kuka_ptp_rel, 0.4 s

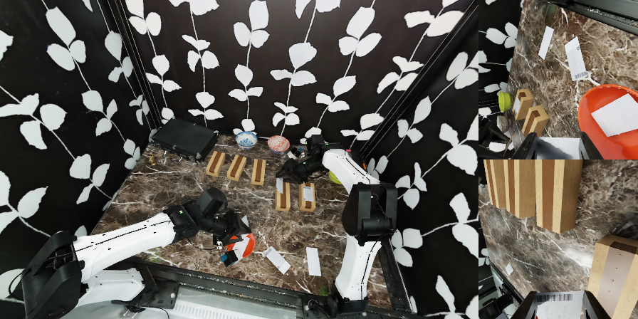R joints 8 120 100 -59 -40 12, 424 -143 120, 7 65 -76, -1 -76 -65, 40. L joints -46 73 43 -16 31 101, 171 1 140, 3 -79 -62, -34 57 -75, 40. Camera -61 19 797, 64 2 -77, 7 -100 3

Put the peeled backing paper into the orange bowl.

R: PTP_REL {A1 2.50, A2 2.89, A3 4.67, A4 -2.88, A5 12.49, A6 2.15}
R: GRIP(27.6)
L: PTP_REL {A1 -5.48, A2 5.10, A3 7.20, A4 -9.96, A5 -8.14, A6 -7.23}
L: GRIP(27.6)
